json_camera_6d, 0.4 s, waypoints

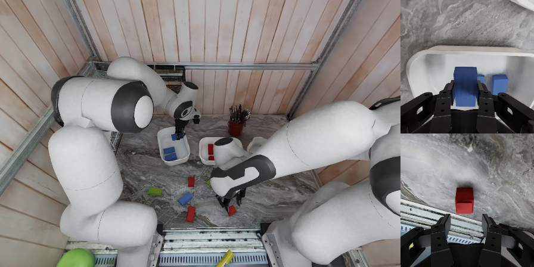R 144 315 774, 19 88 44, 91 -33 26, 47. L -127 8 996, -27 67 69, 30 74 -60, 29. Camera 879, 0 -63 -77
{"right": {"position": [0.144, 0.315, 0.774], "rotation": [-0.375, -0.352, 0.858, 0.908, -0.327, 0.262], "gripper": 0.047}, "left": {"position": [-0.127, 0.008, 0.996], "rotation": [0.914, -0.049, 0.402, 0.303, 0.742, -0.598], "gripper": 0.029}}

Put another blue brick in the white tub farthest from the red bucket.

{"right": {"position": [0.143, 0.317, 0.778], "rotation": [-0.376, -0.355, 0.856, 0.908, -0.326, 0.263], "gripper": 0.047}, "left": {"position": [-0.131, 0.010, 1.018], "rotation": [0.915, -0.040, 0.402, 0.296, 0.744, -0.600], "gripper": 0.000}}
